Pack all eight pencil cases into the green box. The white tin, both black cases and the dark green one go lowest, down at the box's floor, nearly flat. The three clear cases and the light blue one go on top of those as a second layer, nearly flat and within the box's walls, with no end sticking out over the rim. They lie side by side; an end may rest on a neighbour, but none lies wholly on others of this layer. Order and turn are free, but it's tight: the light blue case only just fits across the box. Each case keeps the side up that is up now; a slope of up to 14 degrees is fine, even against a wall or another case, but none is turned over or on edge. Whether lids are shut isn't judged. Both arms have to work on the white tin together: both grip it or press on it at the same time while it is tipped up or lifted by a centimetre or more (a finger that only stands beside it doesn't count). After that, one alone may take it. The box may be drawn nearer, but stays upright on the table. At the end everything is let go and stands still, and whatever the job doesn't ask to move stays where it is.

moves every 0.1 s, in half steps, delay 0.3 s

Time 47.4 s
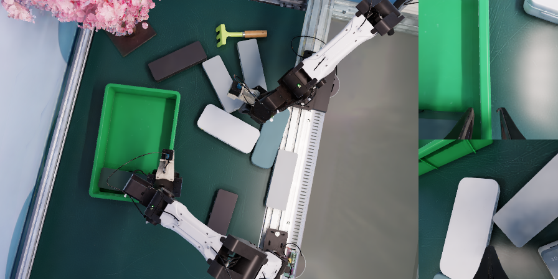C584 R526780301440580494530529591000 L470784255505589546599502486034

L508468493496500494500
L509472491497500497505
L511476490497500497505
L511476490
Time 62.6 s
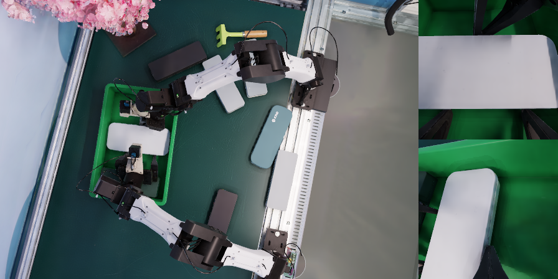C584 R445790293440575473495530595000 L446794269507568573599502489086

R522526519501494487500 L496498485
R520526518503496488500 L499498488
R521526516503496488500 L500498487
R520526518503498488500 L500498487
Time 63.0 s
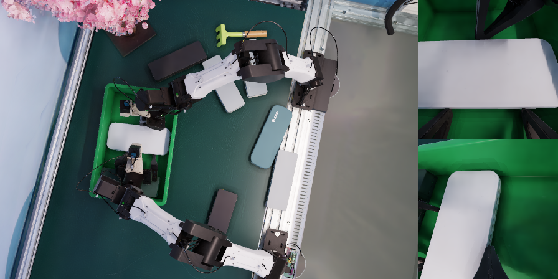C584 R445790293441575472493530595000 L445794269507568573599502489086

R520526518503498488500 L499498488
R520526518503498488500 L499500488
R520526514503498488500 L499502488
R516524512504500491500 L499502488
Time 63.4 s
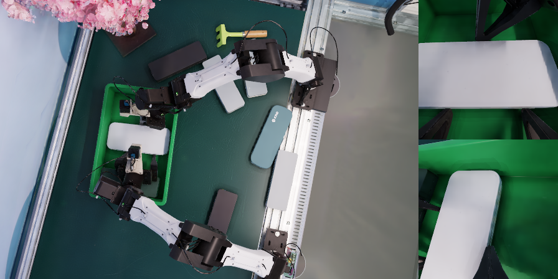C584 R445790293441575471492531595000 L446794270508566575599502488086

R512520512503502493500 L499502488
R508516510503502495500 L500502491
R507514508 L500504491
R504510506 L500504491
